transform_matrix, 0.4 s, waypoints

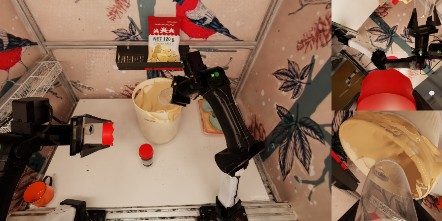R 387 -92 371, 52 42 -74, -84 10 -53, 66. L 151 125 430, 18 -95 -27, 70 -7 71, 65. Camera -127 -40 841, 67 -3 -74, -3 -100 1
right matrix: 0.150 -0.839 0.522 0.387 -0.900 0.103 0.424 -0.092 -0.409 -0.534 -0.740 0.371; gripper: 0.066
left matrix: 0.693 0.698 0.178 0.151 0.312 -0.068 -0.948 0.125 -0.650 0.712 -0.265 0.430; gripper: 0.065

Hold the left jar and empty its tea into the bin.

right matrix: 0.190 -0.829 0.526 0.386 -0.903 0.063 0.425 -0.093 -0.386 -0.556 -0.736 0.373; gripper: 0.026
left matrix: 0.693 0.699 0.177 0.150 0.312 -0.069 -0.948 0.125 -0.650 0.712 -0.266 0.430; gripper: 0.025
